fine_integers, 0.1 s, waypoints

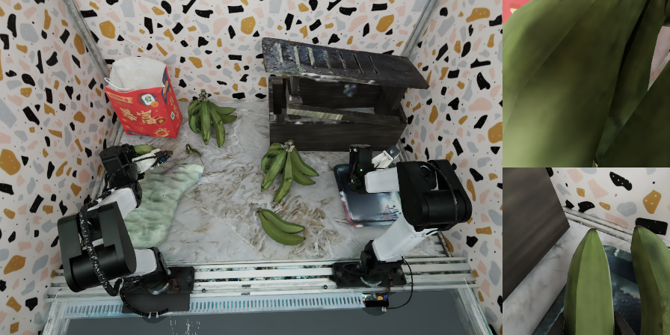R 338 -413 64, 52 -70 -50, -84 -54 -12, 35. L 362 423 142, 87 28 -41, -39 -11 -91, 60. Camera -179 46 851, 56 -2 -83, -3 -100 0
33787,-41265,6357,20867,-12372,12986,3500,36250,42266,14209,-16757,12375,-7869,6035

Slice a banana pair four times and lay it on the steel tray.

33927,-41221,6416,20851,-12403,13079,2798,36334,42307,14412,-16744,12391,-7998,5480
